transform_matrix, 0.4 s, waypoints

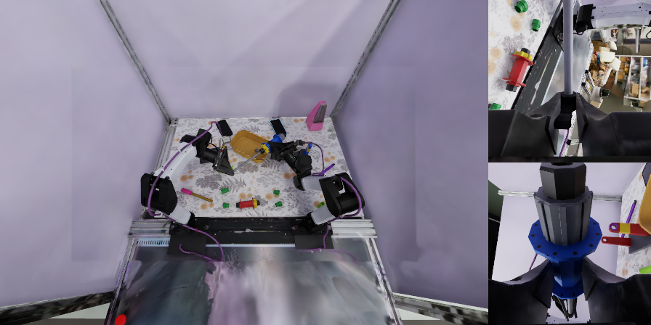R 351 -103 238, 80 58 16, 12 10 -99, 34. L 199 83 238, -22 -91 -36, -33 -28 90, 21. Camera -174 11 958, 51 2 -86, 1 -100 -2
right matrix: 0.589 0.124 0.798 0.351 -0.808 0.105 0.580 -0.103 -0.011 -0.987 0.162 0.238; gripper: 0.034
left matrix: 0.918 -0.331 -0.218 0.199 -0.315 -0.275 -0.908 0.083 0.241 0.902 -0.357 0.238; gripper: 0.021

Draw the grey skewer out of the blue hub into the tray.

right matrix: 0.592 0.124 0.797 0.351 -0.806 0.104 0.582 -0.102 -0.011 -0.987 0.162 0.238; gripper: 0.000
left matrix: 0.927 -0.295 -0.231 0.187 -0.307 -0.245 -0.919 0.096 0.215 0.923 -0.318 0.239; gripper: 0.000
